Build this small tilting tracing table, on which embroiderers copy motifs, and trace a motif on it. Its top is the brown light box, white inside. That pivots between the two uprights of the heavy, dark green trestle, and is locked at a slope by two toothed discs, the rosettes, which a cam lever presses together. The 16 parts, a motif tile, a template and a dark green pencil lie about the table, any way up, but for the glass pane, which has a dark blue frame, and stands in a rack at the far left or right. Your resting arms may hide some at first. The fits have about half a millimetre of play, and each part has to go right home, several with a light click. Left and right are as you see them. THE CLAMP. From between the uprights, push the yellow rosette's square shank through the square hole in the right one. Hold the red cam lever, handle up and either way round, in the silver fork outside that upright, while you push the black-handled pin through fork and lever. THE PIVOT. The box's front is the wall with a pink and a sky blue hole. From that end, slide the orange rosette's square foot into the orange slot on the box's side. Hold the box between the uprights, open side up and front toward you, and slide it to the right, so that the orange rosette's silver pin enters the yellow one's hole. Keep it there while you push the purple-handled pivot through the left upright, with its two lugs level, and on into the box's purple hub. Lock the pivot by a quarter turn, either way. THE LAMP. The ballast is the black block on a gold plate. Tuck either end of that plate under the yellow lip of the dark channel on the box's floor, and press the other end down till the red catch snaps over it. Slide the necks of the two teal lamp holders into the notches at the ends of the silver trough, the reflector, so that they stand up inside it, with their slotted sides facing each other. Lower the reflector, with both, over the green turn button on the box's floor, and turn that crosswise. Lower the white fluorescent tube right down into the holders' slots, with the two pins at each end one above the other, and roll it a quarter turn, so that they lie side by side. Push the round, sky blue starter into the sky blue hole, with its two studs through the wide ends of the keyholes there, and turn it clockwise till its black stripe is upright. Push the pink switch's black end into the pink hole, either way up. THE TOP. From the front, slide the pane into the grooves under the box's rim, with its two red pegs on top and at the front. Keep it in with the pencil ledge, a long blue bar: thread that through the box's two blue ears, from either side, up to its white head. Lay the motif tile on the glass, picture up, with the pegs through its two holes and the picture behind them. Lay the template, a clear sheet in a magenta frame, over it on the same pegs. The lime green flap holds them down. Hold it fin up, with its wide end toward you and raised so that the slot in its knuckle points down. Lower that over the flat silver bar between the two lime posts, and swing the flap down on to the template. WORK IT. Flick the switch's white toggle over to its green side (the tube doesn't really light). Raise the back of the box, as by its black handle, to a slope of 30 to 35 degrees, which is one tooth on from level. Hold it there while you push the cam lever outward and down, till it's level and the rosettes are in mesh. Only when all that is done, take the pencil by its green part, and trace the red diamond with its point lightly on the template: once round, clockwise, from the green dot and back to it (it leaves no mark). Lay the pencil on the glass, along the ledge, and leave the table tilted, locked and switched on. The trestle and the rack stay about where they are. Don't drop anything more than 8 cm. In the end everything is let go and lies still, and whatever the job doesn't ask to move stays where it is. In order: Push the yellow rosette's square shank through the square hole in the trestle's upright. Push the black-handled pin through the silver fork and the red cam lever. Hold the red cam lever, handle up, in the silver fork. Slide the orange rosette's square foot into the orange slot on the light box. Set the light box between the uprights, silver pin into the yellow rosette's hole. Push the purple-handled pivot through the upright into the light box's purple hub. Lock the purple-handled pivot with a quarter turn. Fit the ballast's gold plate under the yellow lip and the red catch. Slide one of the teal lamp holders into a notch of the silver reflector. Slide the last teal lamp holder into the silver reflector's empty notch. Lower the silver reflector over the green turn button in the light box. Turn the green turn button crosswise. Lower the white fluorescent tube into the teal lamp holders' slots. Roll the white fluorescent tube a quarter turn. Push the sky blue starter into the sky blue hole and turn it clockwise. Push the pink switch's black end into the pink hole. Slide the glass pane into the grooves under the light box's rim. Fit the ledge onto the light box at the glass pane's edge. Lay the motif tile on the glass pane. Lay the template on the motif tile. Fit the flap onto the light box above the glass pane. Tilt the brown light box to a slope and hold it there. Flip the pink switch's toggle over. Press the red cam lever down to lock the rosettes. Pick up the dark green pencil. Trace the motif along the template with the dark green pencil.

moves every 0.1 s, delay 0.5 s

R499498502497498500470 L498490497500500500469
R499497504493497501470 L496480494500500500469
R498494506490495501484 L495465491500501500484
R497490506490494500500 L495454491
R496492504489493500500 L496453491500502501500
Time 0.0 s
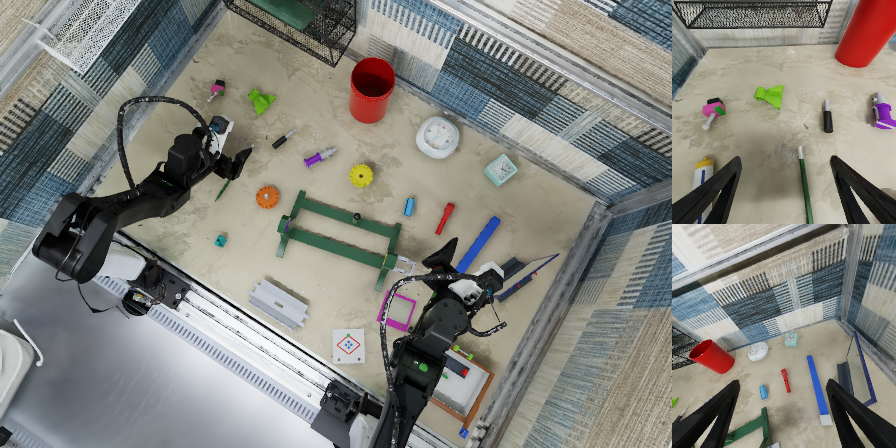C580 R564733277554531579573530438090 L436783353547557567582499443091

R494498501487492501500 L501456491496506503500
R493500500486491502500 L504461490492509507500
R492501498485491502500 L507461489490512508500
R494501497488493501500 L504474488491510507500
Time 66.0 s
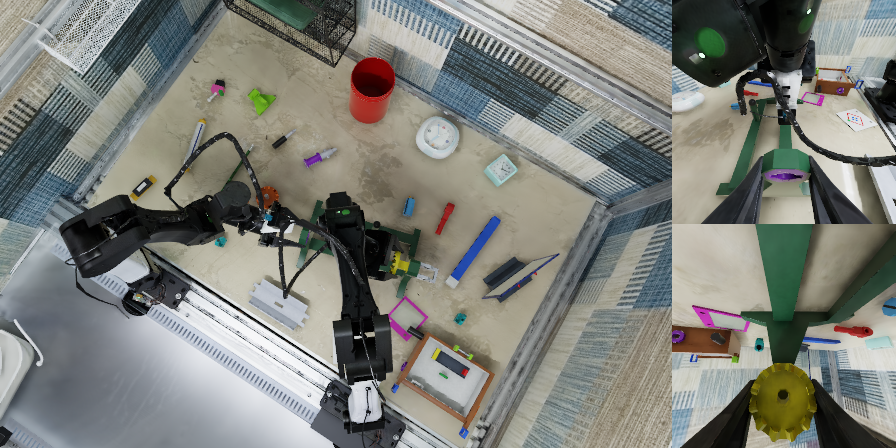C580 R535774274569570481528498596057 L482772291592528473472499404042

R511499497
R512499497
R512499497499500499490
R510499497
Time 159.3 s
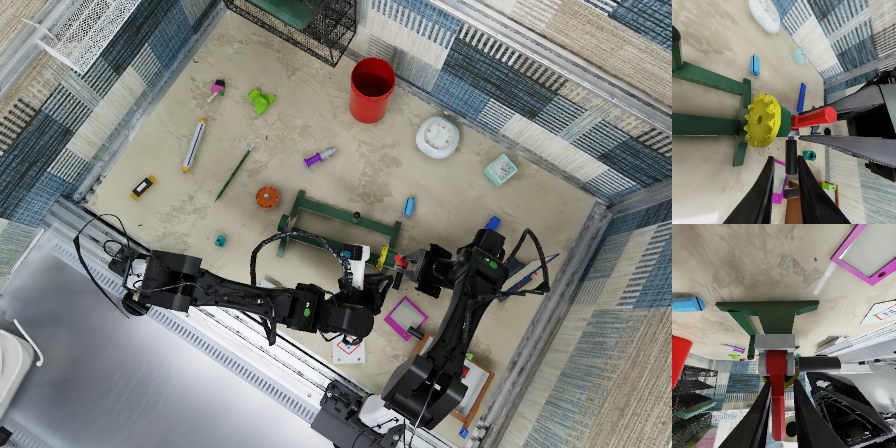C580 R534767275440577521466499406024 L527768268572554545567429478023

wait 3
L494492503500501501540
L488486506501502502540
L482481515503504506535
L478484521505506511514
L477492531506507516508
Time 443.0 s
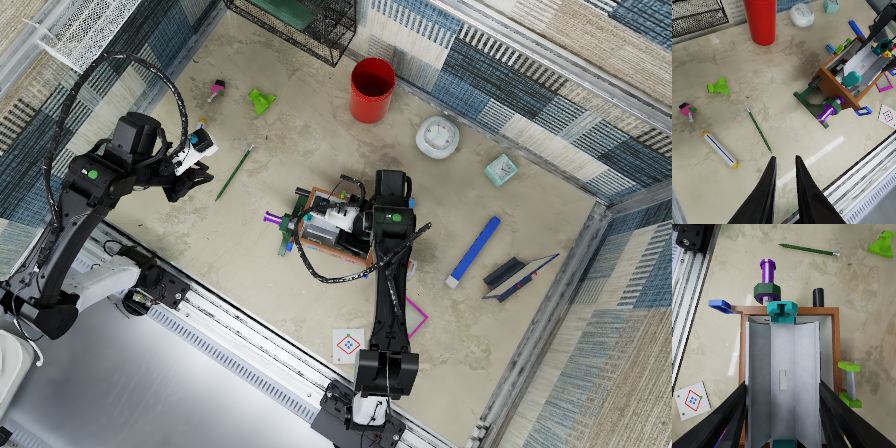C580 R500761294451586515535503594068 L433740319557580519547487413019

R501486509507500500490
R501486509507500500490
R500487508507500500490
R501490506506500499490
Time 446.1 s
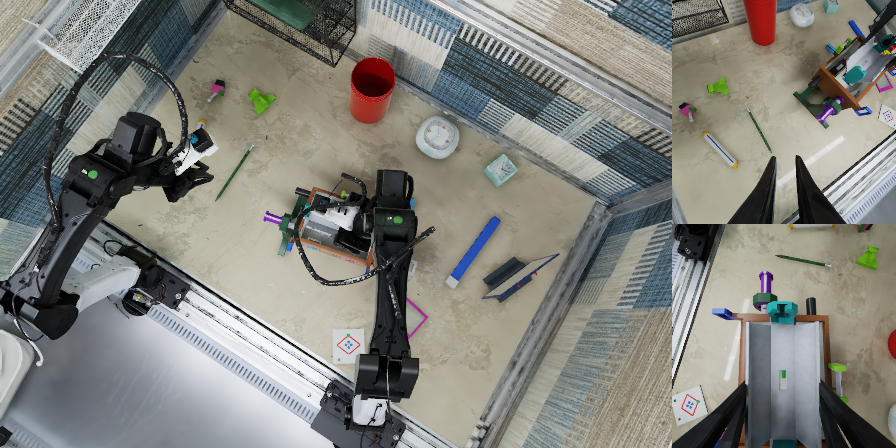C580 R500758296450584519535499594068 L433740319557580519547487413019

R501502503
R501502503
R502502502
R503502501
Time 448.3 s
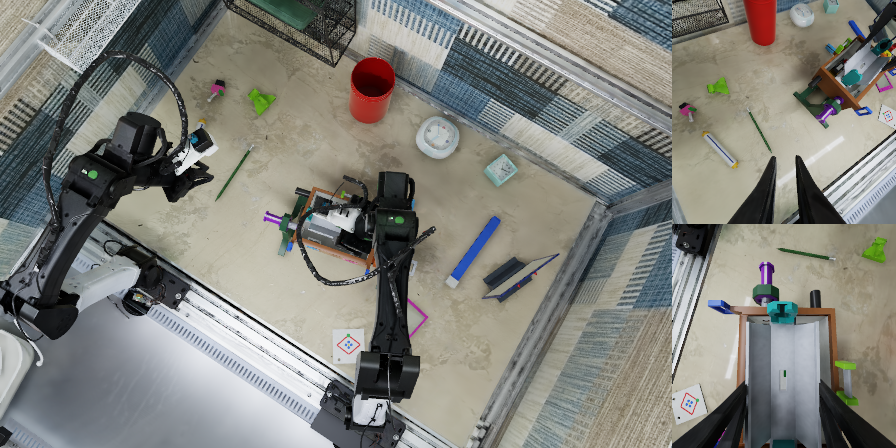C580 R501760295450585518535501594068 L433740319557580519547487413019

hold
R502502501
R502503502500500498490
R502504501
R502505501500500497490
R502506501499500496490
R502507501499500496490
R501508500498500495490
R500509500498500495490
R500511501498500495490
R500512501498500495490
R500513501498501495490
R500513500497501495490
R499512499497501496490
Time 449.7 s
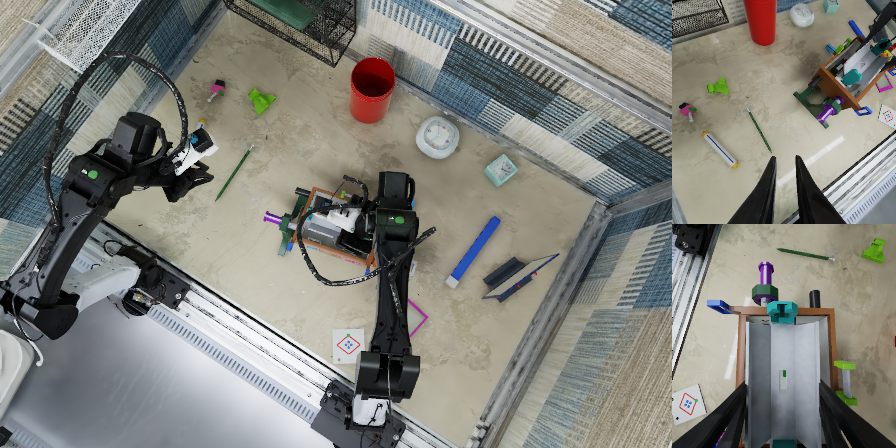C580 R501760295450585518535500594068 L433740319557580519547487413019

R499510498497500496490
R499509498497501497490
R499508498497501497490
R499508498497501497490
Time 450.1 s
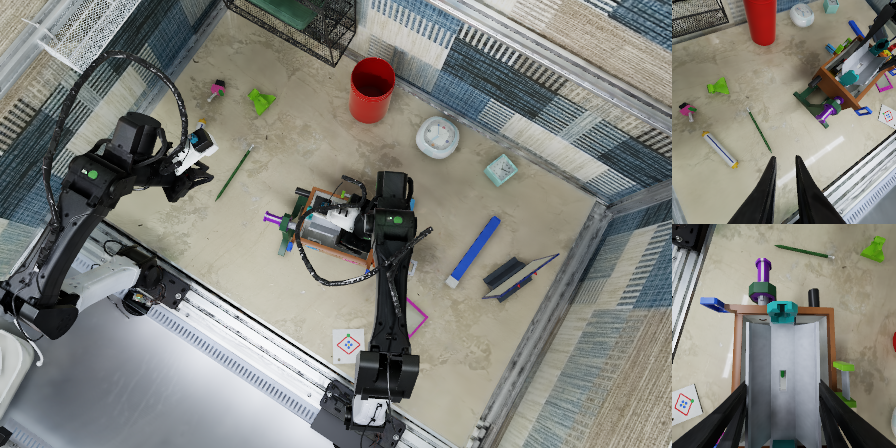C580 R501762296452586519535498594068 L433740319557580519547487413019

R499507498496501497490
R499506497496500498490
R499505497497501499490
R500505498497501500490
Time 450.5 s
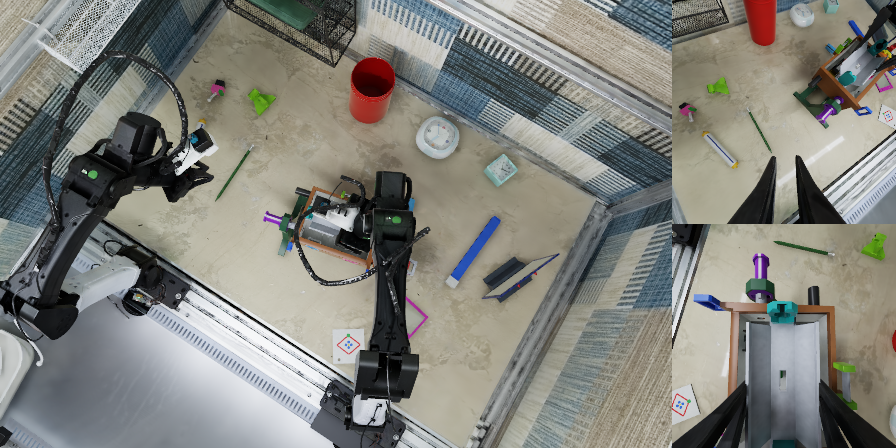C580 R501762296453586520535497594068 L433740319557580519547487413019

R499504498497501500490
R499504497497500500490
R499504497
R500503498
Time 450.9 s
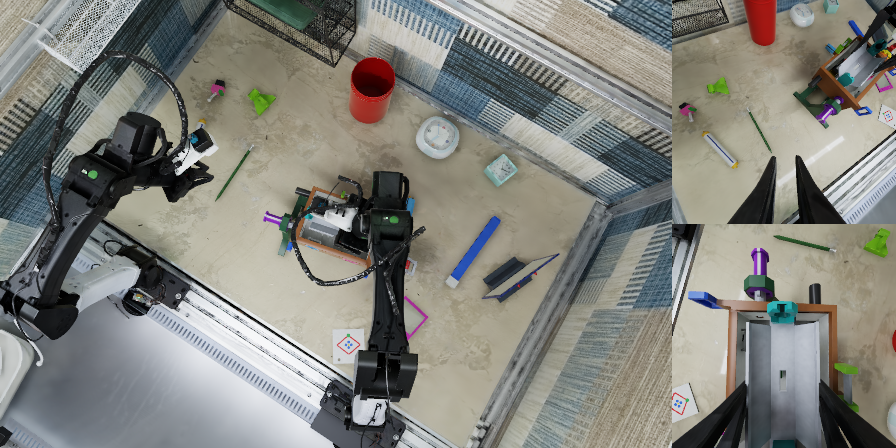C580 R501763296455587519534496594068 L433740319557580519547487413019

R500503497
R500503497
R500503497
R500503497
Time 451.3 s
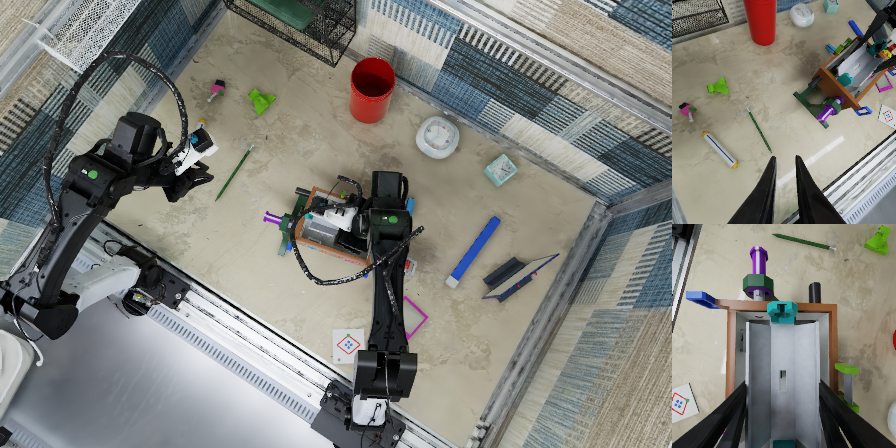C580 R501763296456588519535497594068 L433740319557580519547487413019

R500503497
R500503497
R500503497
R500503498
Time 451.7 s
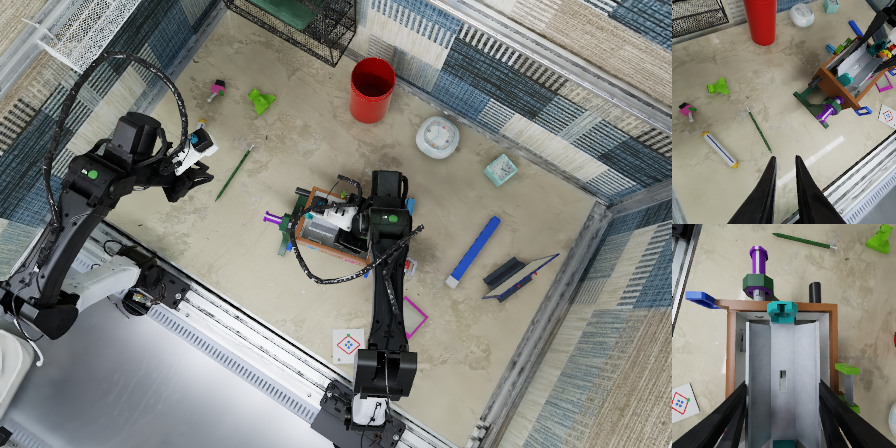C580 R501763296456588519535497594068 L433740319557580519547487413019

R500503498
R500503498
R500502498
R500502498
R500502498
R500505498
R500508499499500501490
R499508499
R499511499
R500509501
R500500505504501500490
R501495507506501500490
R501494508507501500490
R501494508507501500490
R501494508507501499490
R501493508506500499490
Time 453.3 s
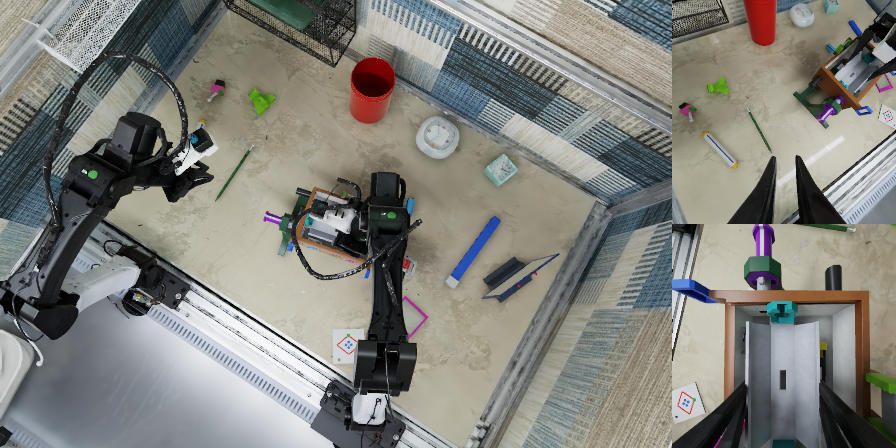C580 R501769294455588512534505594068 L433740319557580519547487413019

R501493508506500499490
R500494508506500499490
R500494508506500499490
R500494507506500499490
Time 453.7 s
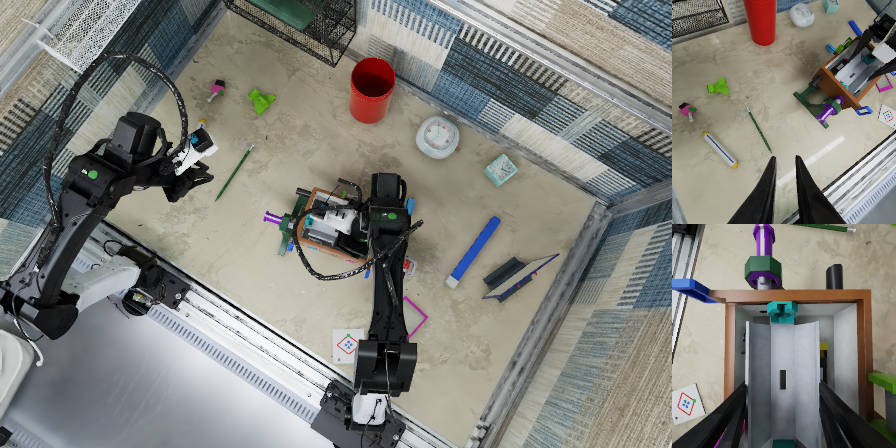C580 R501770294454588512535505594068 L433740319557580519547487413019

R500494507505500499490
R501494506504500499490
R501494505503500500490
R500494503
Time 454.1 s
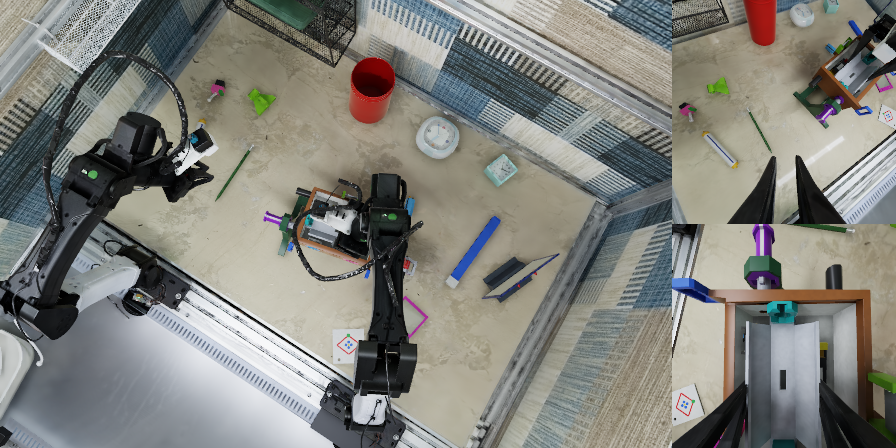C580 R501770294454588513535504594068 L433740319557580519547487413019

R500494502
R499494502
R500494501
R500495501
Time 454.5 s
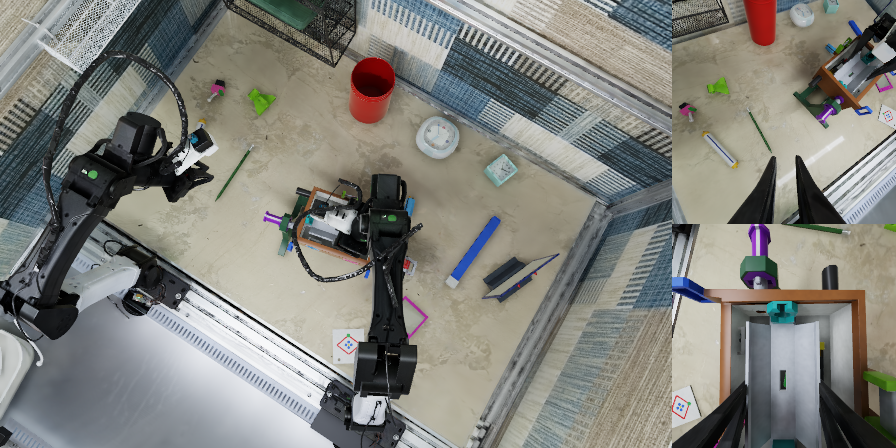C580 R501770295455588515535502593068 L433740319557580519547487413019

R500495502
R500495502
R500495502
R500495502
R500497501
R499497500
R499498499
R499499499
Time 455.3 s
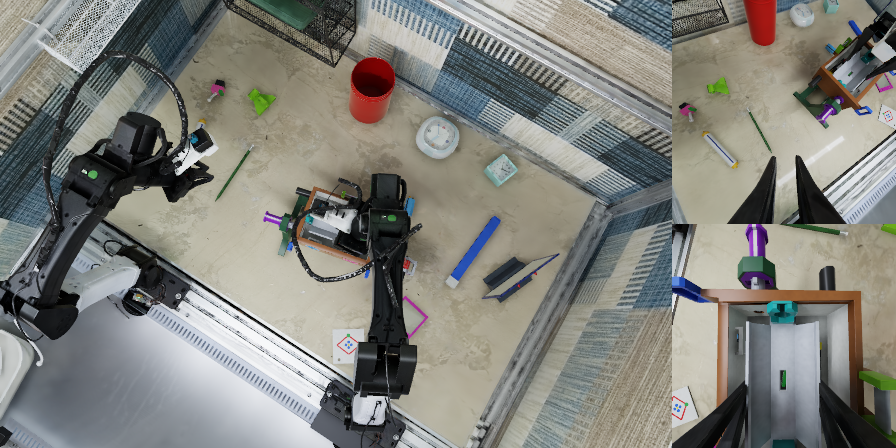C580 R501769295455588516535501593068 L433740319557580519547487413019

hold
hold
hold
hold
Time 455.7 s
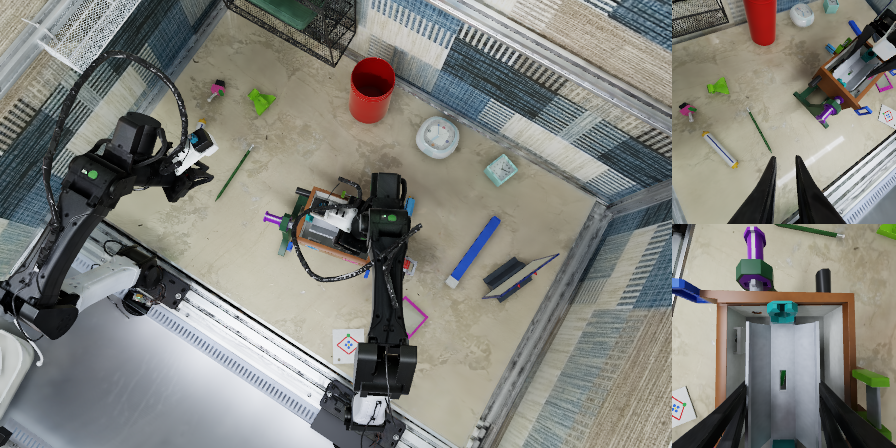C580 R501769296456588517535500593068 L433740319557580519547487413019

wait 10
R500502499
R500502499
R500502500
R500502501
R500502501
R500502501
R501502502
R501502502
R501502502
R501502502
R500503501
R500504501
R500504501
R500504501
R500504501
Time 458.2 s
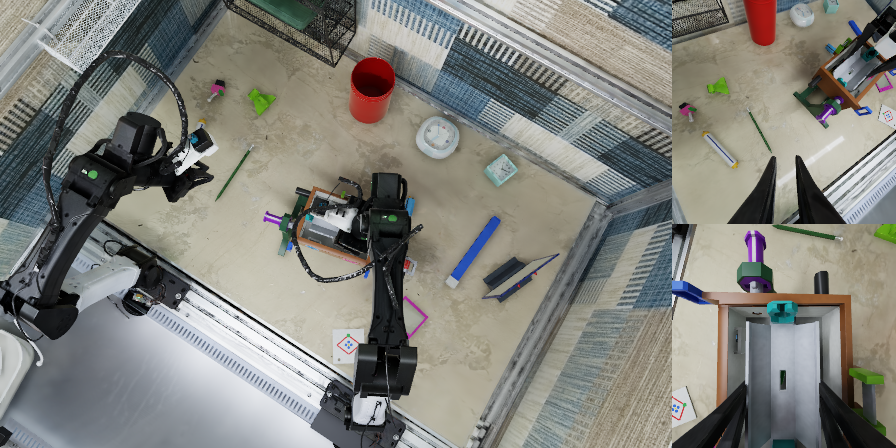C580 R501768296455588518536499593068 L433740319557580519547487413019

R500504500
R500504500
R500503500
R500502500
hold
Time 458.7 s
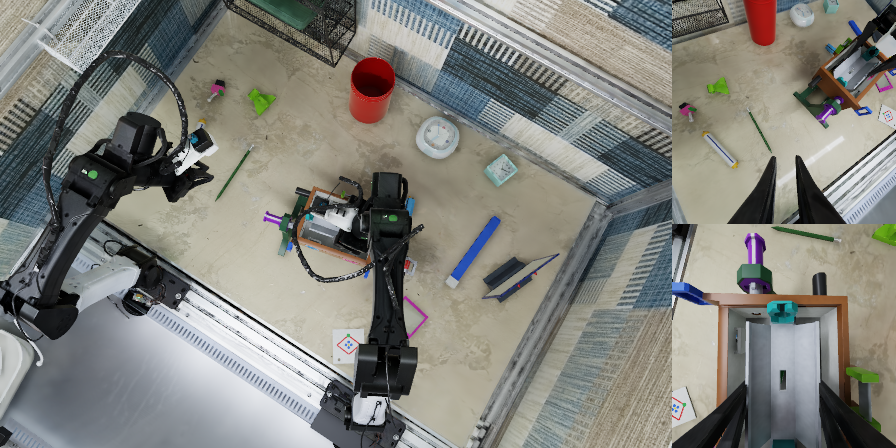C580 R501768296455588518536499593068 L433740319557580519547487413019

hold
hold
hold
hold
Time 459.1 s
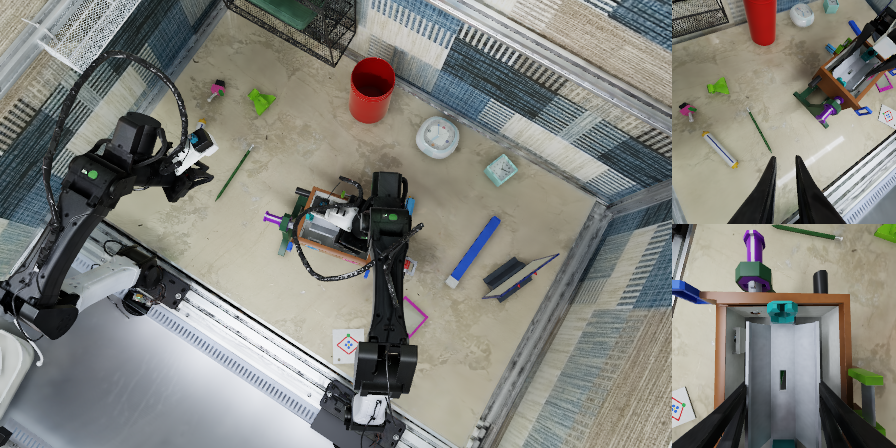C580 R501769296455588517535500594068 L433740319557580519547487413019

hold
R500501499
R500501498
R499501498
R499502497
R499503497
R499504497
R499504497
R499504497
R499504497
R499503497
R499502497
R499502497
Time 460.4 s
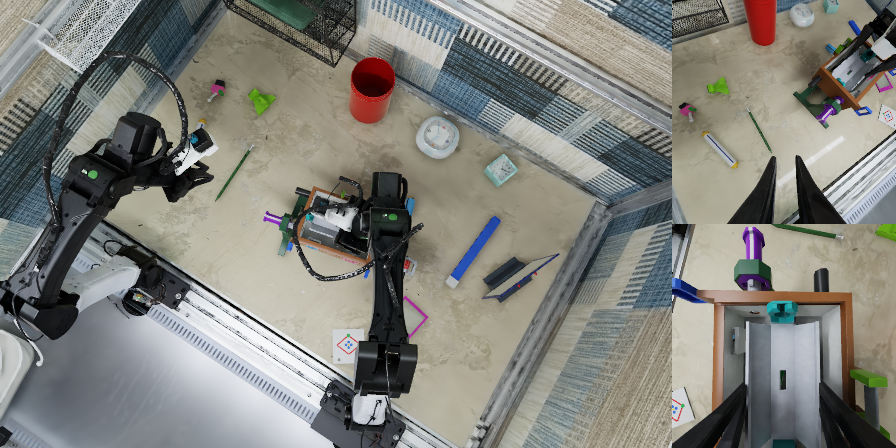C580 R501769296455588517535500594068 L433740319557580519547487413019

R499502497
R499502497
R500501497
R500501498
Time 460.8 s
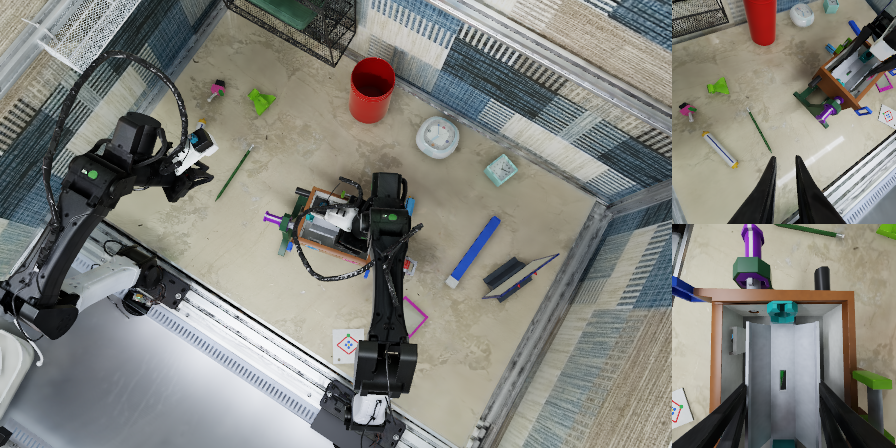C580 R501770296455588517535500594068 L433740319557580519547487413019

R500502498
R500501498
R500501498
R500501498
R500501498
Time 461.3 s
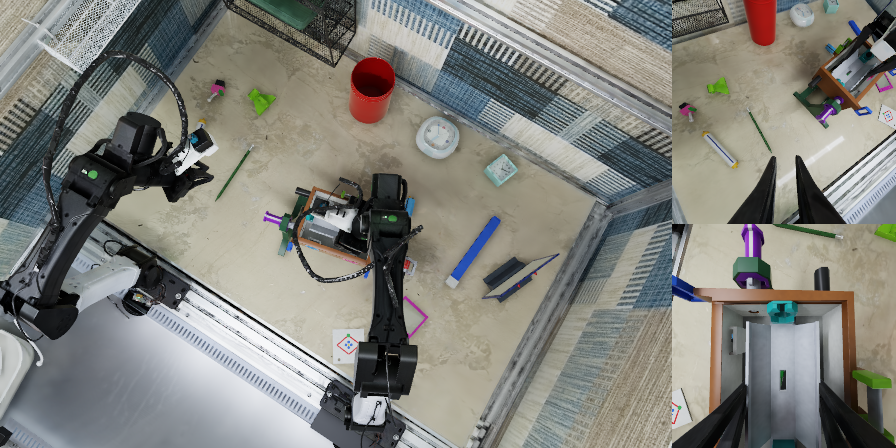C580 R501770296455587518535499594068 L433740319557580519547487413019

R500501498
R500501498
R500501498
R500501498
R501501498
R501502499
R501502499
R501503500
R501503501500500501490
R501503501
R501503502
R501503502
R501503502
R501503502
R501503502
R501503502
R501503502
R501502502
R501502502
R501502502
R500502502
R500502502
R501502502
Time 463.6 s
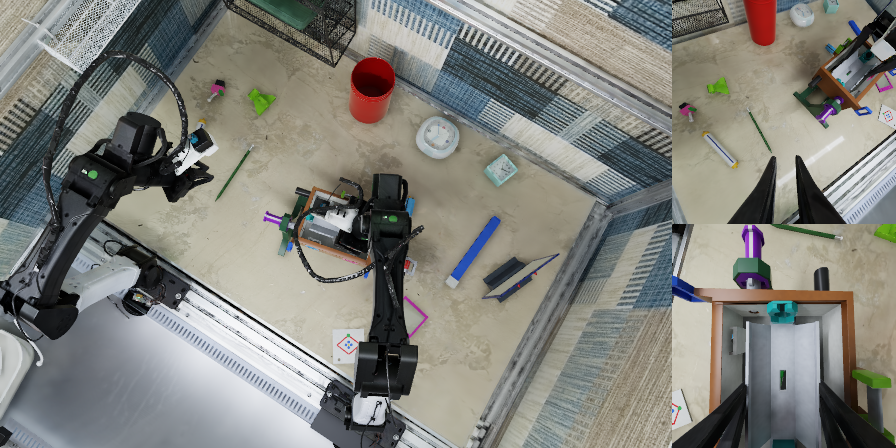C580 R501770296454587518536499593068 L433740319557580519547487413019

R500502502
R500502502
R501502502
R501502502
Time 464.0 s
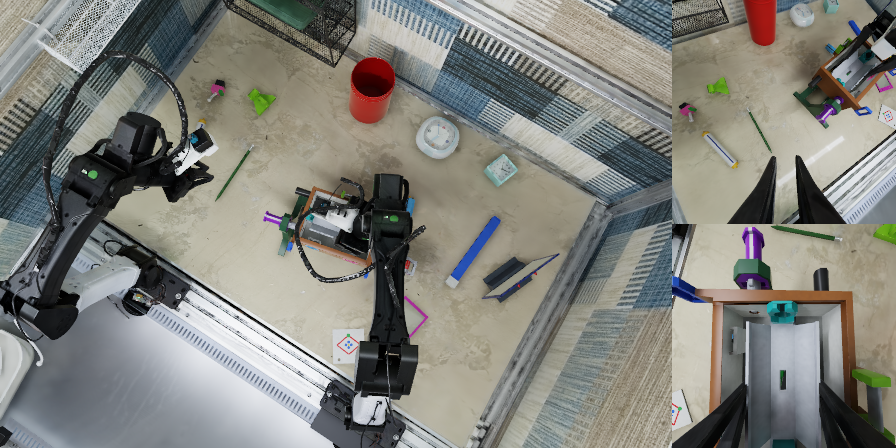C580 R501770296453587518536500593068 L433740319557580519547487413019

R500502502
R500502502
R501502502
R501502503
R501502503500500498490
R501502504
R501502504
R501502503
R501502503
R501502503
R502502503
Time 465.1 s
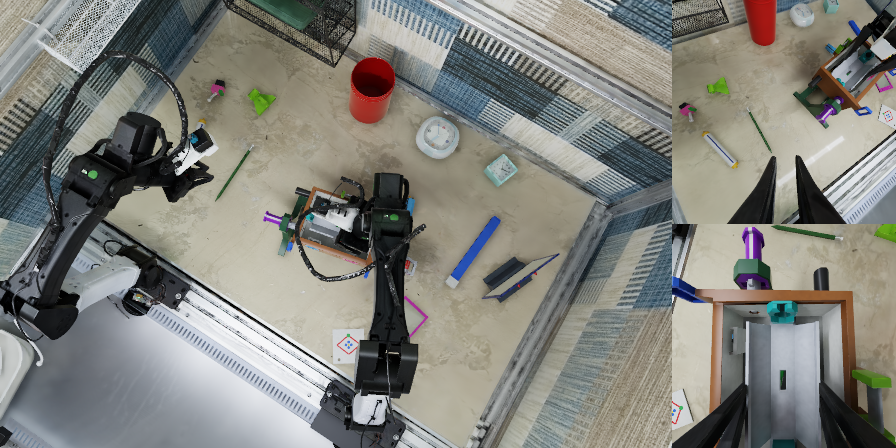C580 R501770296453587517536501593068 L433740319557580519547487413019

R502502503
R501502503
R501502503
R501502503
R502502502
R501502502
R501502502
R501502502
R501502502
R501502502
R501502502
R502502502
R502502502
R502502503
R501502503
R501502504
R501502503
R502502503
R501502502
R501502502
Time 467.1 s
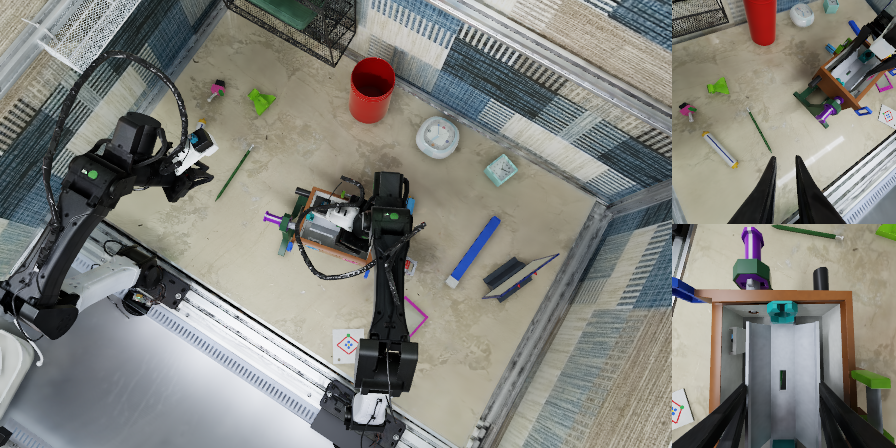C580 R501770297454587517536501593068 L433740319557580519547487413019

R501502501
R501502502
R501502501
R501502502
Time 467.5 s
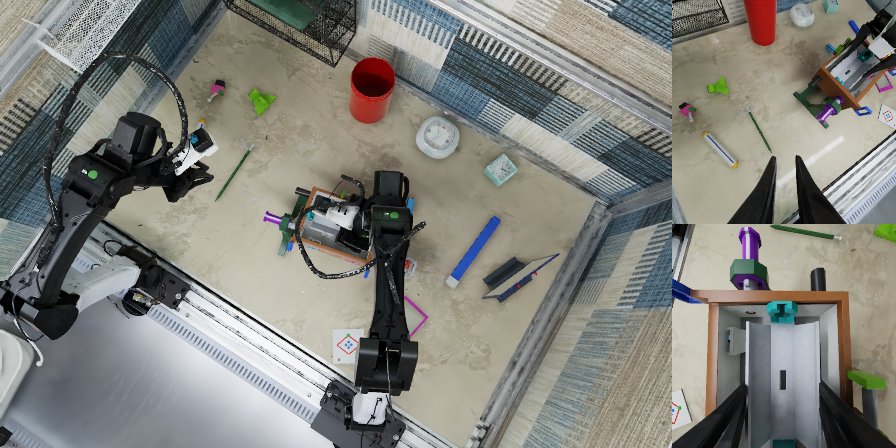C580 R501770297454587517536501593068 L433740319557580519547487413019

R501502502
R501502502
R500502501
R500502501
R501502501
R501502501
R501502501
R501502501
R501502501
R501502501
R500502501
R501500501
R501499501
R501499502
R501499504500500498490
R501499504
R502499504
R503499504
R503499505
R502499505
R502499505502500498490
R502499505503500498490
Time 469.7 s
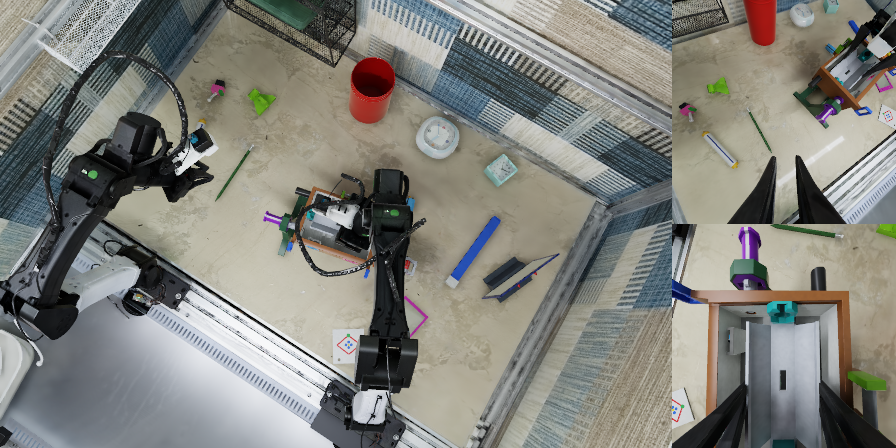C580 R501770297454587516536502593068 L433740319557580519547487413019

R503499505503500498490
R502499505503500498490
R502499505503500498490
R502499505503500498490
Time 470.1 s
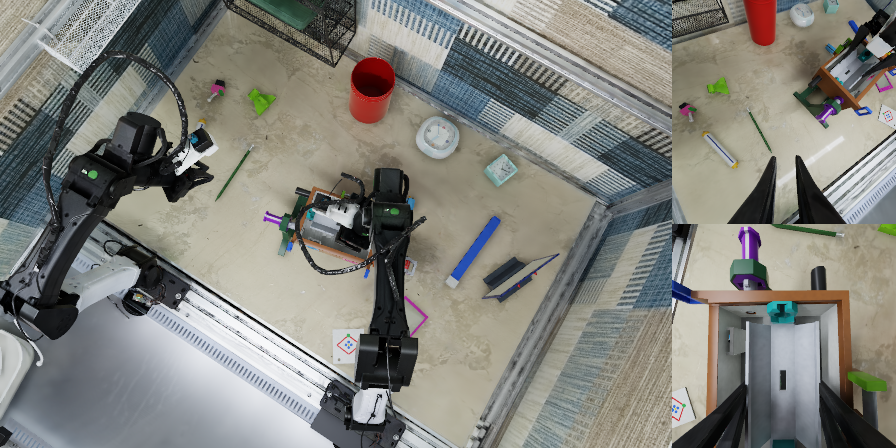C580 R501770297454587515536503593068 L433740319557580519547487413019

R503499505502500498490
R503499505502500498490
R503499505502500498490
R503499504502500498490
R503499504502500498490
R503499504
R502499504
R502499504
R501499504
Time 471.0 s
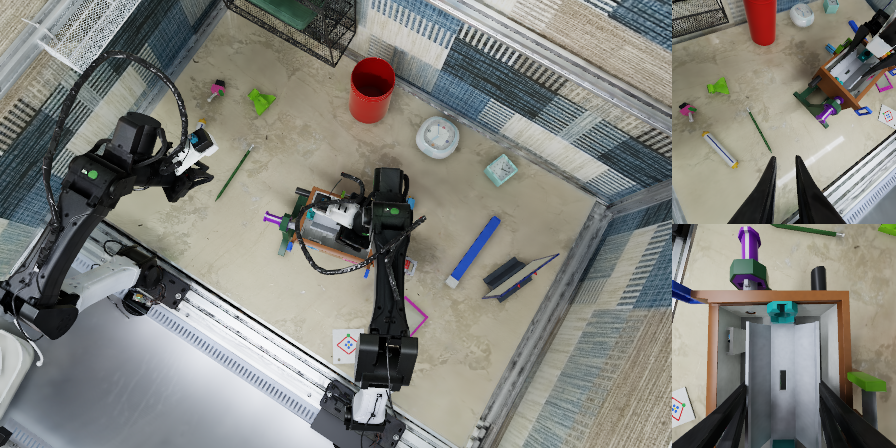C580 R501770298454587515535503593068 L433740319557580519547487413019

R501499504
R501499504
R501499503
R501499502
R501499502
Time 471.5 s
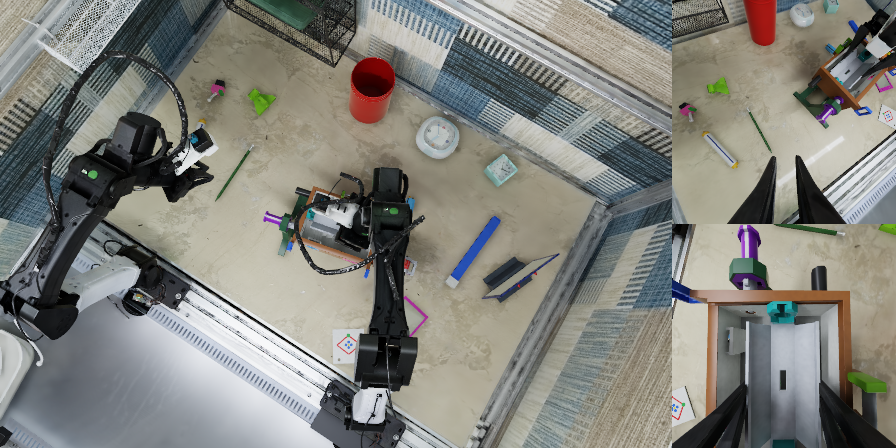C580 R501770298454588515535503594068 L433740319557580519547487413019

R501499502
R501499502
R501499502
R501499502
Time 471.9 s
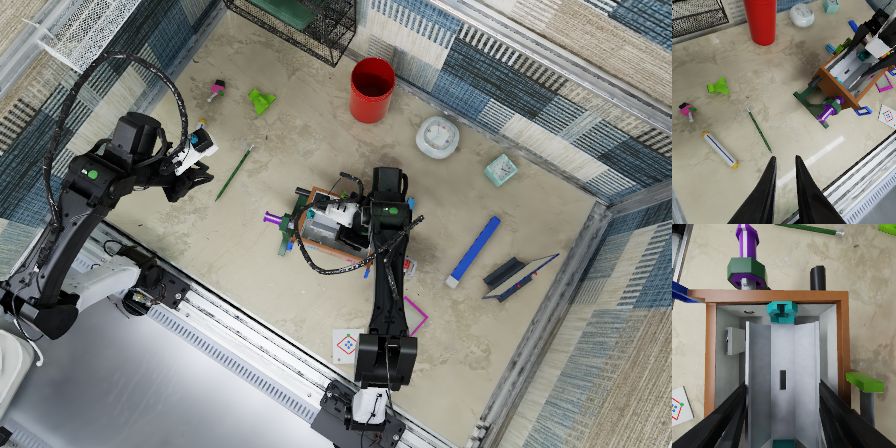C580 R502770298455588515535502594068 L433740319557580519547487413019

R501499502
R501499502
R501499502
R500499502
R500499502
R501499502
R501499502
R501499502
R501499502
R501499503
R501499504
R501499504
R501499504
R501499504
R501499504
R501499504
R501499504
R501499504
R501499504
R501499504
R501499504
R501499504
R501499504
R501499504
R501499504
R501499504
R501499503
R501499504
R501499504
R500498501503500500490
R500497498503500500490
R499497497503500500490
R499497496503500500490
R498497495
R498497494
R497497493
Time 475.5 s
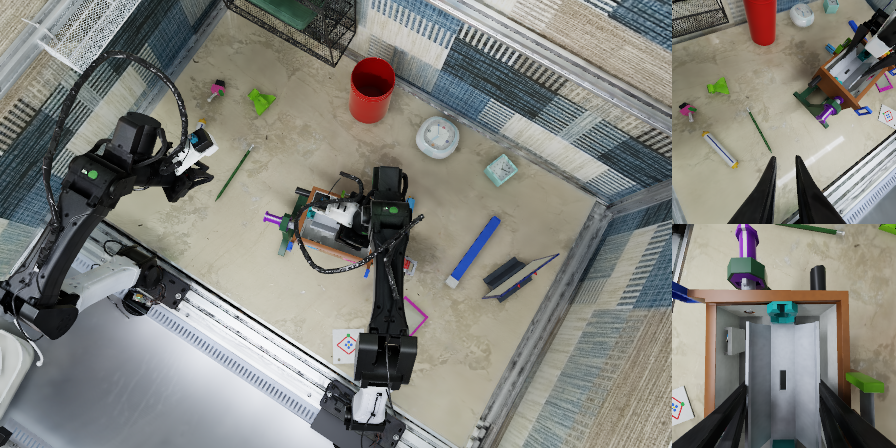C580 R502770298455588515535502594068 L433740319557580519547487413019

R497497491
R497497491
R497498491
R497498491
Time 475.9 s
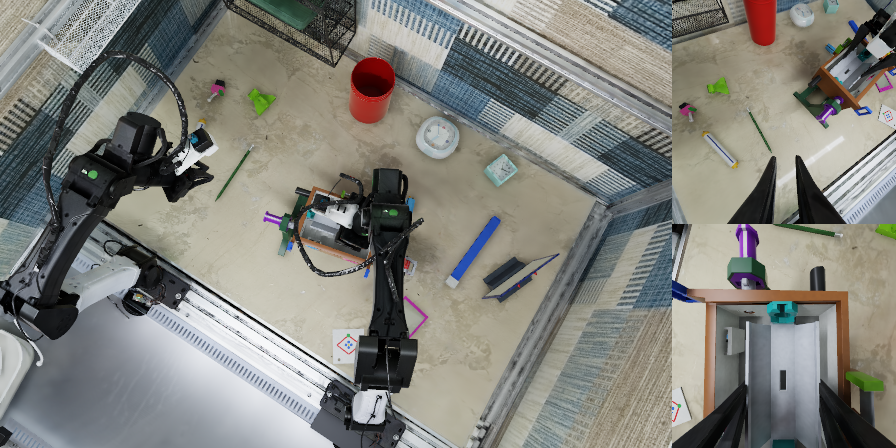C580 R502770298455588517535500594068 L433740319557580519547487413019

R497498491
R497497491
R497497491
R497498491
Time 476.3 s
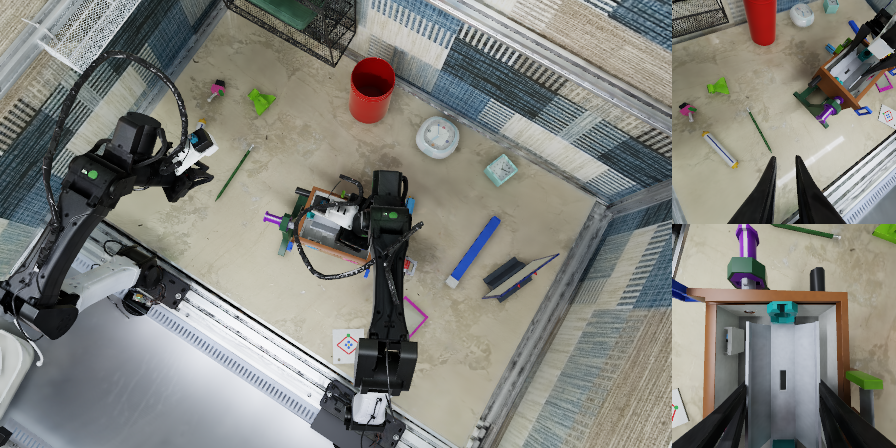C580 R502770298455588518535499594068 L433740319557580519547487413019

R497498491
R497498492
R498498492
R498498492
R499498492
R499498492
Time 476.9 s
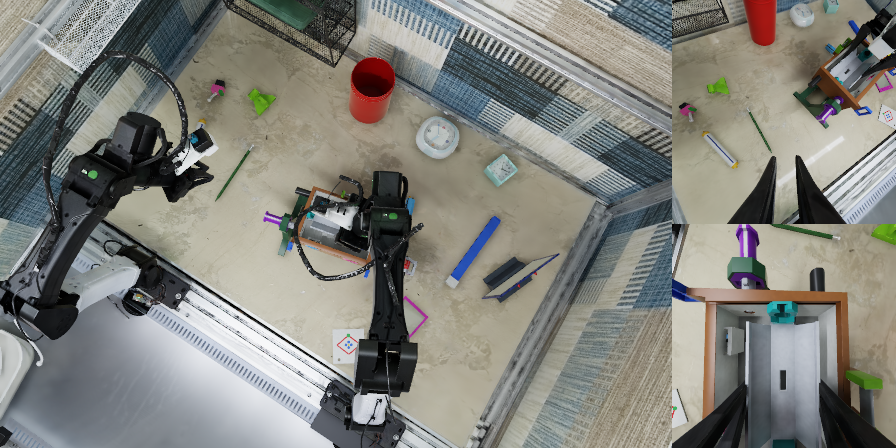C580 R502770298455587519535497594068 L433740319557580519547487413019

R499498492497500501490
R498498494
R498498494
R498498494
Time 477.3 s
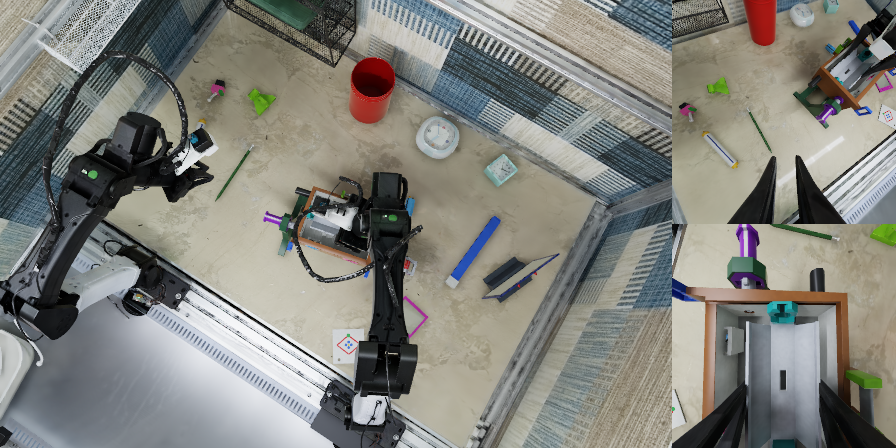C580 R502770298456587520535497594068 L433740319557580519547487413019

R498498494
R498498494
R498498494
R498498495
R498498495
R499498495
R499498496
R499498498
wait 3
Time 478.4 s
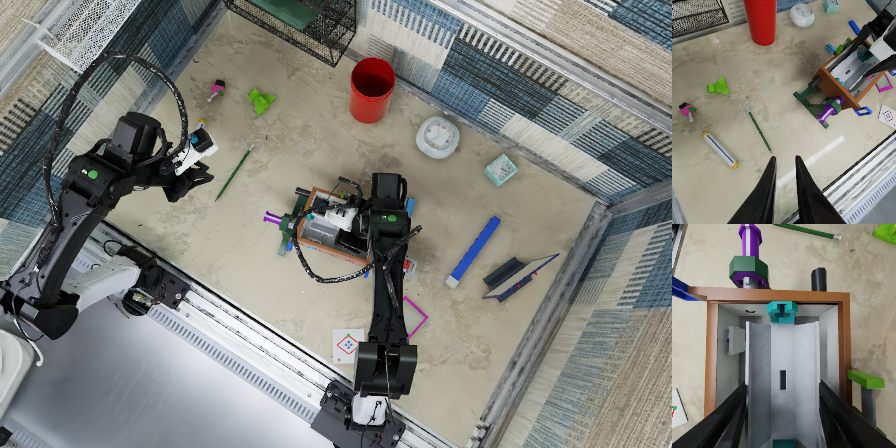C580 R501770297456588519535497594068 L433740319557580519547487413019

hold
R500498501
R500498501
R500498502
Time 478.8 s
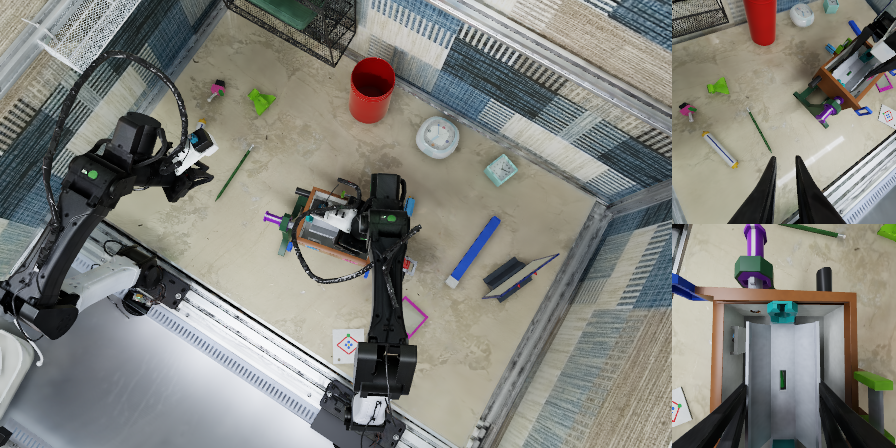C580 R501770296456588517534499594068 L433740319557580519547487413019

R500498502
R500498502
R500498502
R500498502
R500499502
R500499502
R500498502
R500499502
R500499502
R501499502
R501499502
R500499502
R501499502
hold
R500498501
R500498501
R500498501
R500498500
R500498500
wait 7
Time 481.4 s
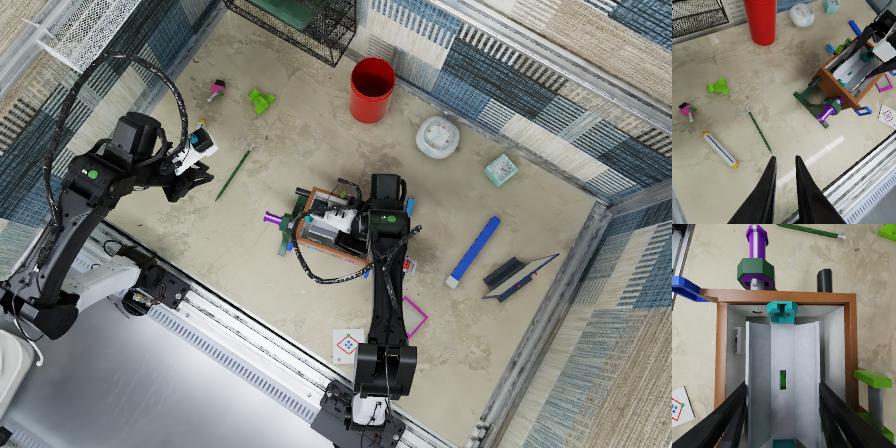C580 R501769296455588517535499594068 L433740319557580519547487413019

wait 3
R500502500
R500504500
R500505500
R500505500
R500506500
R500507500
R500508500
R500508500
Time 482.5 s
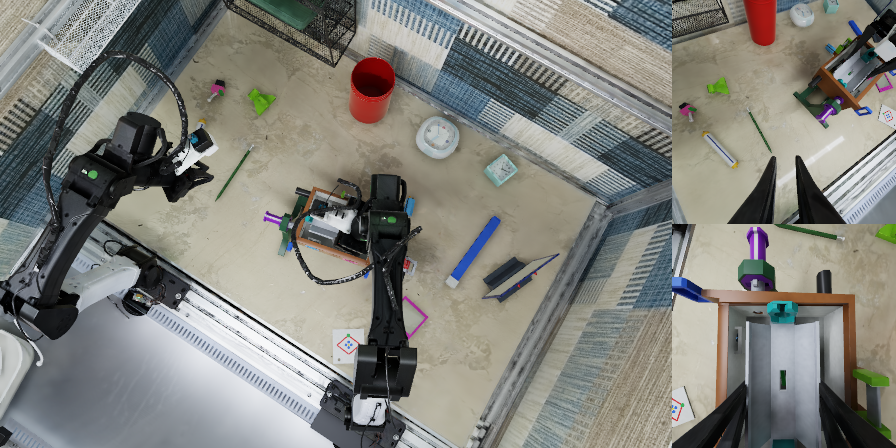C580 R501769296455588518535498594068 L433740319557580519547487413019

R500507500
R500506500
R500506500
R500506500
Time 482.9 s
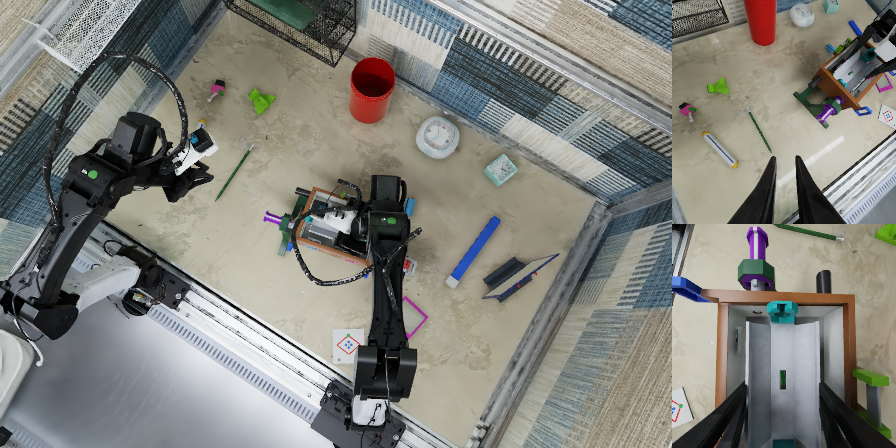C580 R501769296455588518535498594068 L433740319557580519547487413019

R500505500
R500505500
R500504500
R500504500
R500504500
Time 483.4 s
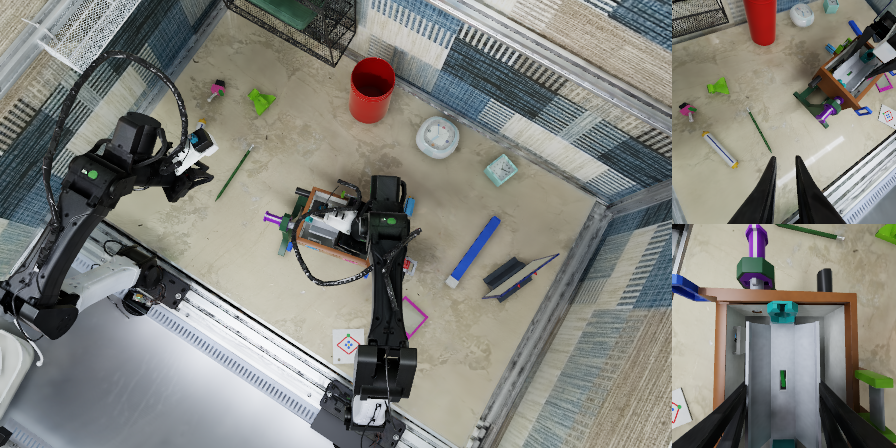C580 R501770296455588519535498594068 L433740319557580519547487413019

R500504500
R500504500
R500503500
R500503500
R500503500
R500503500
R500503500
R500502500
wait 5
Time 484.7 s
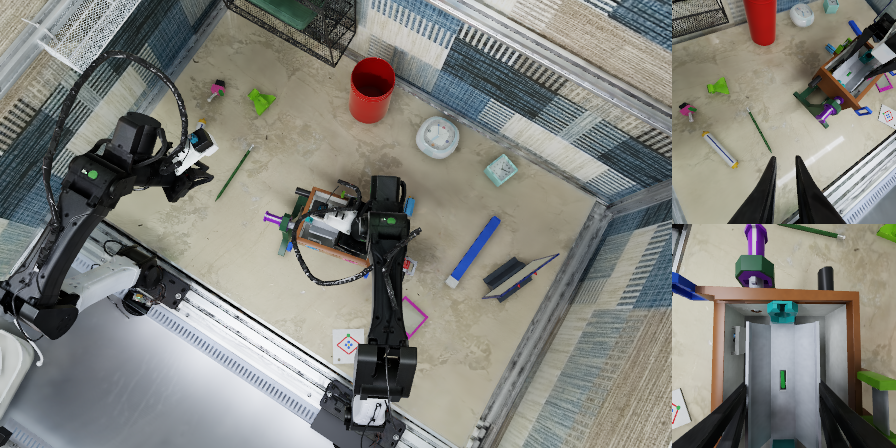C580 R501770296455588518535498594068 L433740319557580519547487413019

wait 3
R500501500
R500503500
R500505500
R500506500
R500507500
R500507500
R500506500
R500505500
R500504500
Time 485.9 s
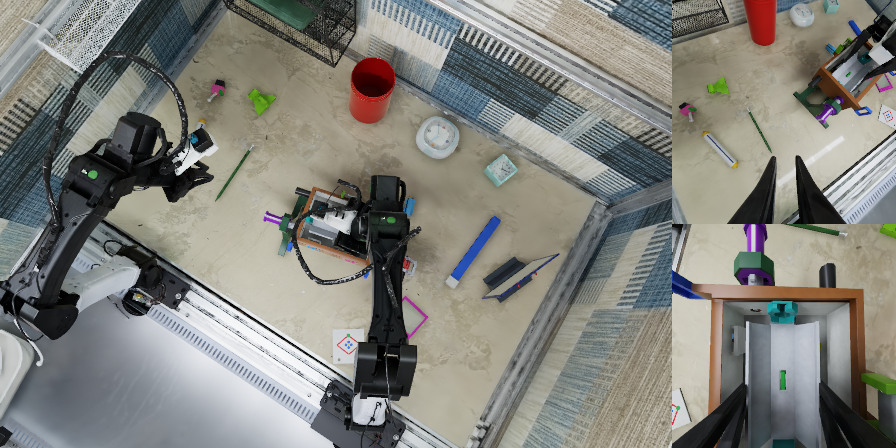C580 R501771296455588518535499594068 L433740319557580519547487413019

R500504500
R500503500
R500502500
hold
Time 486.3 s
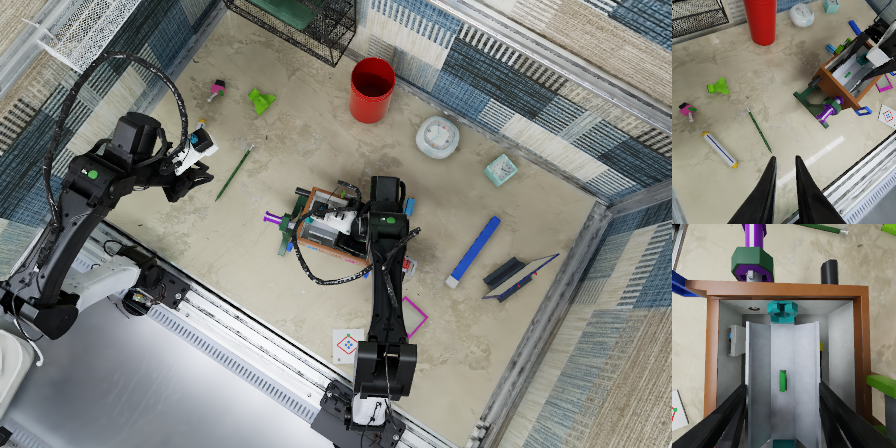C580 R501772296455588518535499594068 L433740319557580519547487413019

hold
hold
hold
hold
